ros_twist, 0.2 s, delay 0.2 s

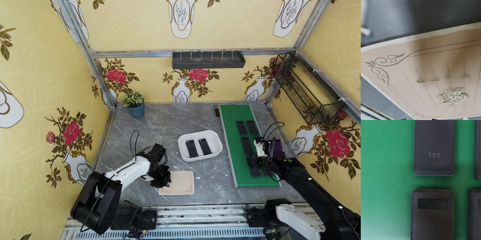R 244 -290 98, 51 1 -86, 1 -100 -1, 61. L 155 155 48, -12 -40 -91, 96 -28 -1, 19. Camera -119 85 871, 64 0 -77, -2 -100 -2

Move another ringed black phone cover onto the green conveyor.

right_twist: {linear: {x: 0.037, y: 0.142, z: 0.003}, angular: {x: 0.00, y: 0.00, z: 0.08}}
right_gripper: {position: 0.062}
left_twist: {linear: {x: 0.001, y: 0.002, z: 0.000}, angular: {x: 0.00, y: 0.00, z: 0.00}}
left_gripper: {position: 0.020}
